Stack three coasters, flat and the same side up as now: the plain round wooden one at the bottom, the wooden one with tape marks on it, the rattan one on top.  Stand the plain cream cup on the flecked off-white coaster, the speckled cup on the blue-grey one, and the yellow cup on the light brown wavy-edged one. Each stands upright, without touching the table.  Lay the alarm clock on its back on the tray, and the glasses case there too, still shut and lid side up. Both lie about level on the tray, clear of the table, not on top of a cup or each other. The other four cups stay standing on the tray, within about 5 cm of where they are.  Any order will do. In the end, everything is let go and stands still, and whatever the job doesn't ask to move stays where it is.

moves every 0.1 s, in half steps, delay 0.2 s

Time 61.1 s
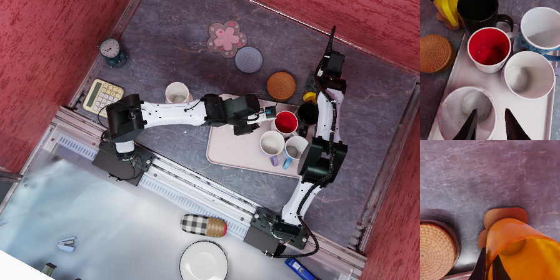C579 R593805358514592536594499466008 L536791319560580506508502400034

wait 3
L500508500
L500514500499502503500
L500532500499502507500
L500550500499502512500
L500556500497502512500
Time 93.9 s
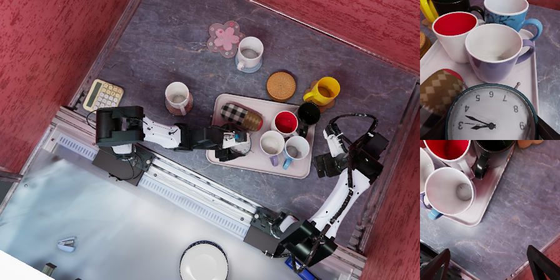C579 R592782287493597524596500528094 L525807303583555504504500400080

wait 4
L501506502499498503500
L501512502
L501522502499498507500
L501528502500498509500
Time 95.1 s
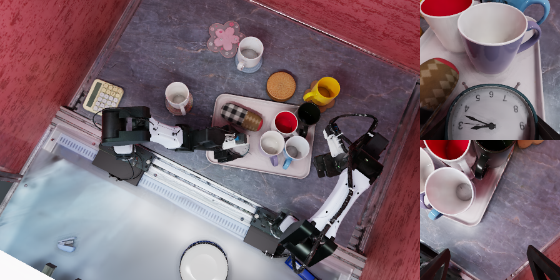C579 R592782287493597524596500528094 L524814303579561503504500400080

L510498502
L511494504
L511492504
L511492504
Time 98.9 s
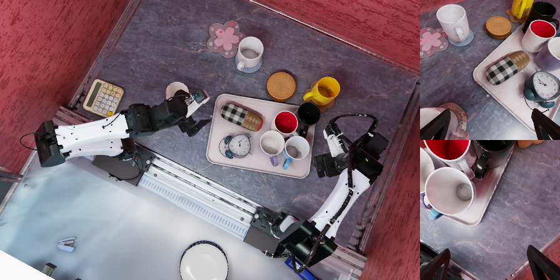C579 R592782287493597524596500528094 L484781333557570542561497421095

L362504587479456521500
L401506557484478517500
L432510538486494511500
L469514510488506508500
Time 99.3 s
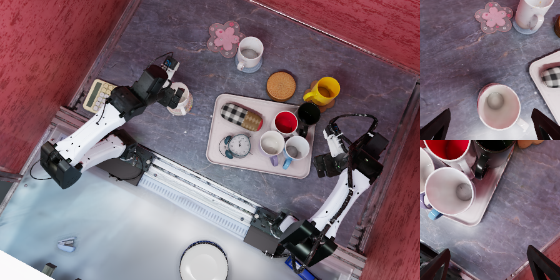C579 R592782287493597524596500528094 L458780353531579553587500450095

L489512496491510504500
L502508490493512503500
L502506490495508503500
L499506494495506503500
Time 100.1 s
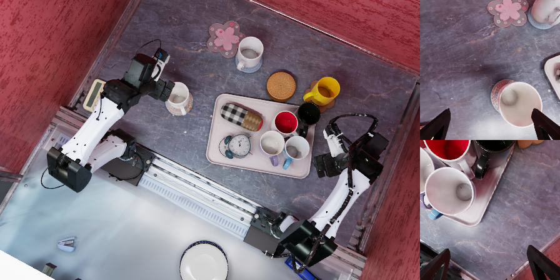C579 R592782287493597524596500528094 L456782354531582549585500447095

hold
hold
hold
hold
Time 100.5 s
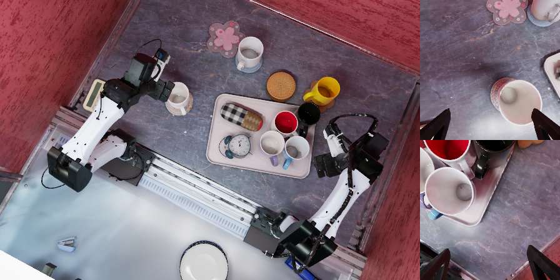C579 R592782287493597524596500528094 L456782354531582548584500446095

hold
hold
hold
hold
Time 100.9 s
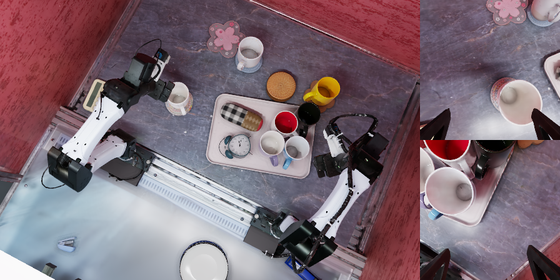C579 R592782287493597524596500528094 L456782354531582548584500446095

hold
hold
hold
hold
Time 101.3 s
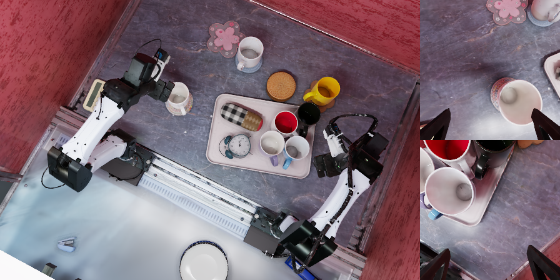C579 R592782287493597524596500528094 L456782354531582548584500446095

hold
hold
hold
hold
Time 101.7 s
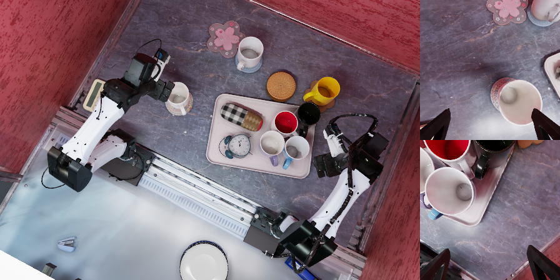C579 R592782287493597524596500528094 L456782354531582548584500446095

done
